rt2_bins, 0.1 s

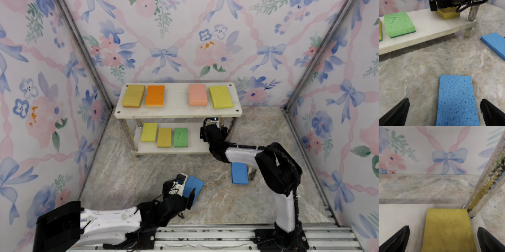R 494 -57 111, 93 -4 -37, -3 -100 4, 85. L 187 91 88, 80 -39 -45, -44 -90 0, 91. Camera -113 69 872, 63 0 -78, 0 -100 0

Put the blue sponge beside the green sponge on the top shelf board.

0 114 134 132 131 133 123 18 123 125 126 129 128 123 0
